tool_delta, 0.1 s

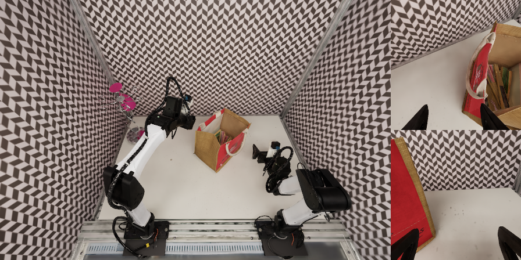R 360 736 490, -7 8 99, 100 5 6, 95. L -40 582 555, 37 63 69, 89 -2 -46, 60. Camera 872, -1 77 64, 100 1 0

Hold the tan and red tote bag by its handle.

L516551539478479513499
